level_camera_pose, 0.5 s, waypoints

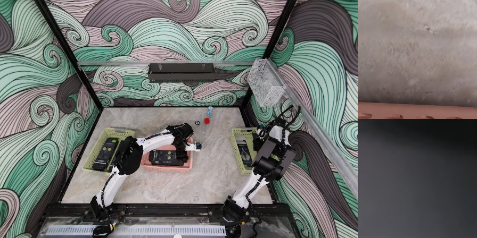R 487 813 458, 11 98 15, 99 -11 -1, 70. L 35 855 443, 29 96 -2, 0 -2 -100, 83. Camera 883, 0 76 65, 100 1 0
R622703365511598515599489499070 L509714361529596498500498400083

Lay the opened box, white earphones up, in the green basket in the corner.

R622714363517597515598482500066 L509714361530595498500498400084
